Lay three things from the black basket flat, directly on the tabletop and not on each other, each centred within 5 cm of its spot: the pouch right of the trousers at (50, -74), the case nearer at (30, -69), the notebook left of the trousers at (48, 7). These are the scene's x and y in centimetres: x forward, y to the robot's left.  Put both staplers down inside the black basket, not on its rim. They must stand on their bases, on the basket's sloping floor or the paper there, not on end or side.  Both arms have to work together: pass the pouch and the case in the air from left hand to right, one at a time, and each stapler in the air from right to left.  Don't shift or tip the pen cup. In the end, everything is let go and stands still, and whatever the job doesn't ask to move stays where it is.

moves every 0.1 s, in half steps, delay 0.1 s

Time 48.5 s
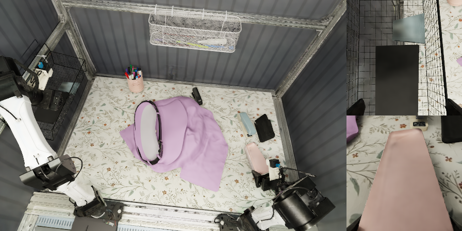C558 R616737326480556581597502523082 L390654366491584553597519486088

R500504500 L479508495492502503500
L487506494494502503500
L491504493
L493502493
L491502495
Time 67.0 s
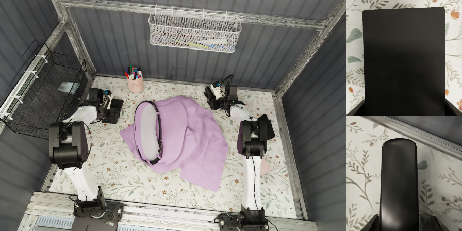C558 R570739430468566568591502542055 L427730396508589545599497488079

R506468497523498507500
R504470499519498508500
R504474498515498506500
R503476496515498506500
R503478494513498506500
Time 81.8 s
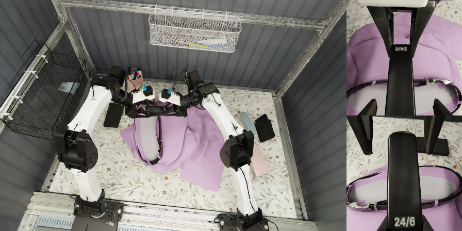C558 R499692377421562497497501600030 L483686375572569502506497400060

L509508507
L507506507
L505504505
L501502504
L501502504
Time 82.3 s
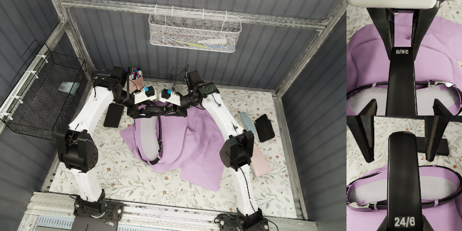C558 R499692377421562497497501600030 L484687375572569503507497400060

hold
hold
L500502502500500502493
L500502502500500500493
L500500502500500500486
L500500502500500500486
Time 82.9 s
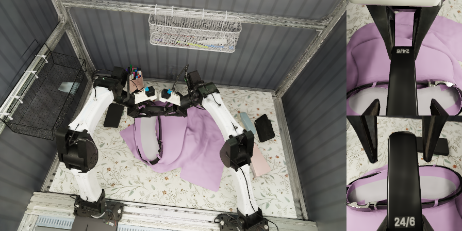C558 R500692377421562497497501600030 L484687375572570503507497400048

L500500502500500500486
L500500502500500500486
L500500502500500500486
L502500498498500498486
L502500498498500498486
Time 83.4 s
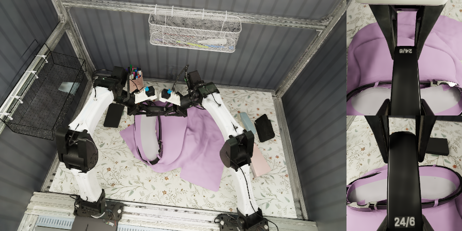C558 R500692377421562497497501600030 L484687376571570505507499400030

L502500498498500498493
L502500498498500498493
L500500498498500498493
hold
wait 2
R500500502500500500531
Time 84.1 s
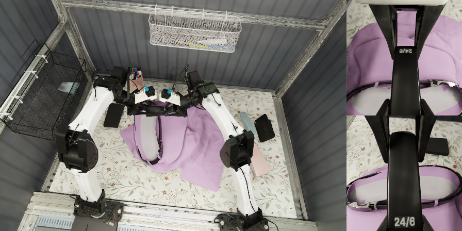C558 R500692377421562497497501600030 L484687376571570505507499400030

R500500502500500500531
R500500500500500500520
R502504498 L502498502
R502506498 L504498501
R502506498 L504498501
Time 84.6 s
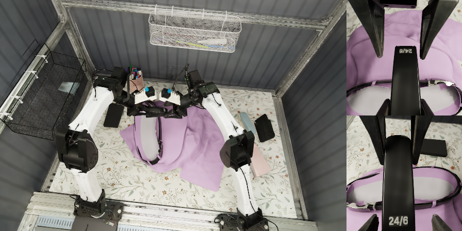C558 R499691378421561498497500600059 L484687375571570503508497400030

R514496498 L502498502
R526484497
R550476496498506498500 L485488508502492500490
R572472497498510500500 L469478512502484500490
R590488495498518500500 L450462516504470499490
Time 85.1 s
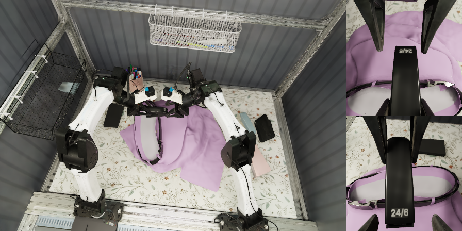C558 R505687378421562500500501600059 L483687375572570504509496401030

R592500494500524502500 L432446521506462501490
R586518495502528504500 L424434520508456503490
R581524506504532503500 L422434522509456505490
R580526514506534503500 L420440524507454507490
R583526520506536503500 L419446526507452507490
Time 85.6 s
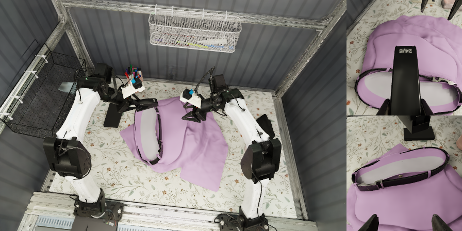C558 R524688374422561513518503598059 L470677378570568522533496406030

R585528520506536501500 L417442531507452509490
R587528517506538501500 L417436531509450509490
R587530515506538499500 L415430531511450509490
R589530515506538499500 L413432527509450509490
R589530515506538499500 L411432527509448511490
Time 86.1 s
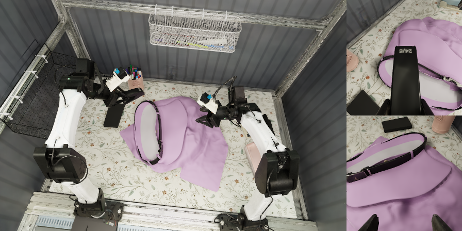C558 R542692373426559532540501591059 L456668383560568541558497419030

R591532515504538499500 L408436526509448511490
R590534513504538499500 L408440524507446511490
R590534511504538499500 L404442522507446511490
R590536511504538499500 L402442522507444511490
R592536511504536499500 L400446523507444511490
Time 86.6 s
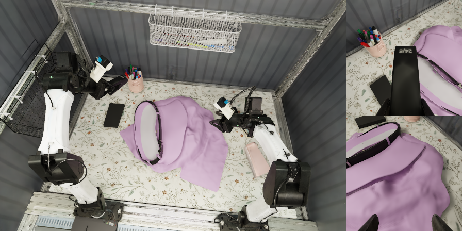C558 R559697373435558549561501579059 L441658388545568558579500439030

R592538511504536499507 L398452525505442511490
R592540509504536498507 L395456527505440511490
R590542507502536498500 L391464530505440511490
R592540507504538498500 L387474534503440512490
R592542507504538499500 L385484535502444514490
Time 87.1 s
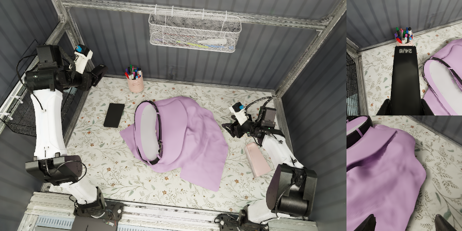C558 R577703372447557563577501564066 L425649390523567570594503465030

R593542504504538499500 L383482535502448516490
R594542506504536499500 L381482531503454520490
R594542506504536498500 L381482529503458522490
R591546505504536498500 L382486525501464526490
R591552503502536498500 L384490523500470530490
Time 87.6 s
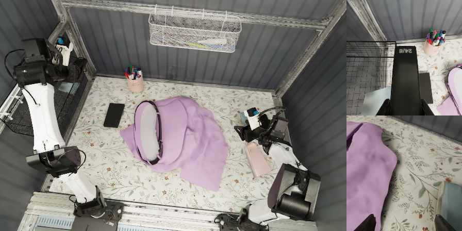C558 R594709371463555575589500545066 L407646396503567574599509488030

R593560502500536500500 L388508520498478531490
R595564502498538500500 L391524518496482533490
R581560502498532500500 L409548513497486527490
R563550502498526500500 L428558517499490524490
R543538503500518498500 L445538515504492520490
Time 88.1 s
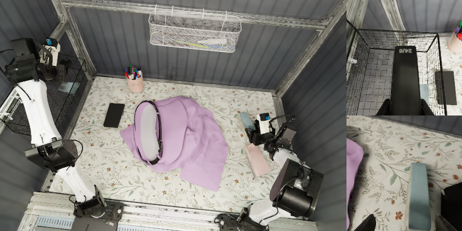C558 R610716371477554581596501526066 L393658398493573568599515494030

R528532500498512498500 L451496514517492522490
R518532500498508498500 L451466512523492523490
R514532498496508501500 L452468506521492522490
R512534497494506501500 L455474508519494520490
R511536495494506501500 L461482507514494518490
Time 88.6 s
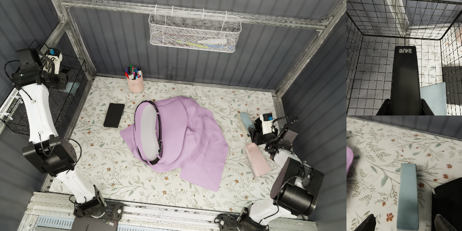C558 R612715372480552583597499523066 L389664399491572569598518494030

R509536495492506501500 L464488505512494517490
R507530495494506501500 L464494505508492515490
R506516497 L464500503506492513490
R504504501 L464502503504492514490
L466508500502492512490
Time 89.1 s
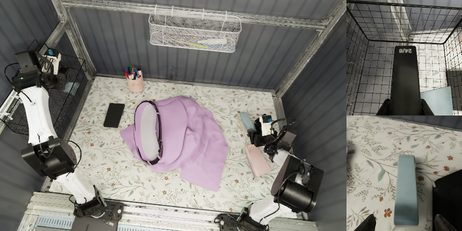C558 R613720371482554582598500521066 L388663400490568573598520494030

L466512498500490512490
L465512496500490512490
L467512496497490510490
L467508496497490510490
L467508496497490510490
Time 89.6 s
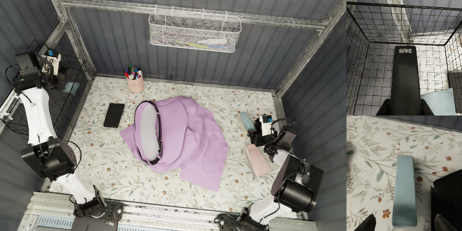C558 R613720371483554582598500520066 L388664400490567574598521494030

L467508496497490510517
L467508494497490510517
L471508496497490510512
L482502500499492508500
L490496503501496506500
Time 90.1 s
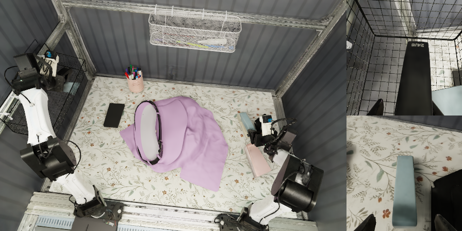C558 R613720371483554582598500520066 L384666399485568572597524497045

L496494502
L501496504
L504496503
L504496503
L504496503
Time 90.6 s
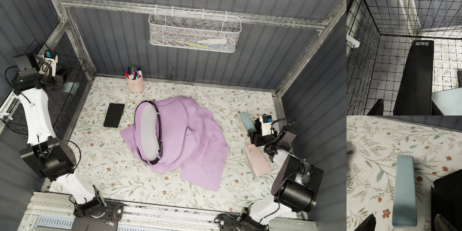C558 R613720371483554582598500520066 L383665399483568572597526499045

L502496502
L502496502
L502496502
L502498502
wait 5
R497508510 L504486501
R495516521 L506476501
R492530531 L511458495
R495526539 L517460488
R497512539505502495500 L516480486491500495500
R502500534507504495500 L516494482487500494500
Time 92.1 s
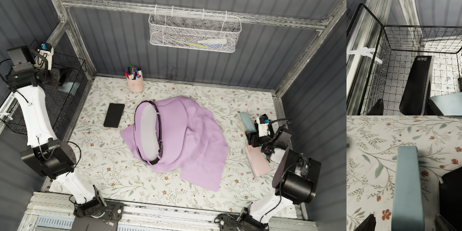C558 R611729373481557580598504521066 L384652400481561577596529500045

R506494530509504493500 L513508478485498492500
R505496526509502493500 L514508480485498492500
R503500522507500495500 L514508480485498492500
R503498520507500495500 L512508482487498494500
R502492518507500495500 L508518485487498494500
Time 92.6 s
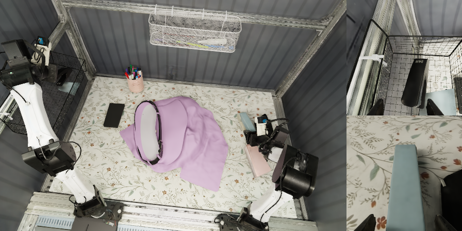C558 R612731375482556581598503519066 L385646398482562576596529499045

R500490518507500495500 L506522485487498494500
R500490516505500495500 L506518487487498494500
R500494516505500495500 L507510489489498495500
R500496516 L507510489489498495500
R500494516505500495500 L505518489489498493500
